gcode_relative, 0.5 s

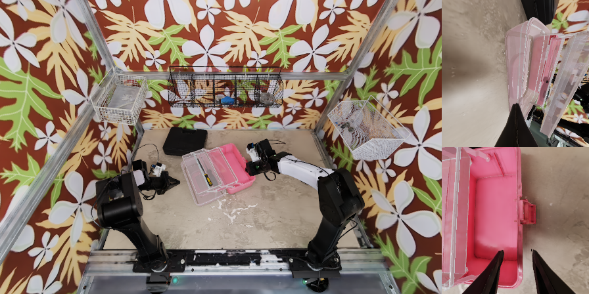R 390 -91 90, 40 30 -87, 40 -91 -14, 42. L 326 274 69, 33 -76 -57, 23 -52 82, 1. Camera -108 67 878, 63 -1 -78, -1 -100 0

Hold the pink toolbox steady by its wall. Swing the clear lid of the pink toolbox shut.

T1 G91 G1 X2.7 Y3.3 Z-25.4 A0.3 B-0.1 C-0.3 S3.0
T2 G91 G1 X14.4 Y-20.6 Z-17.2 A0.0 B0.0 C0.0 S1.8
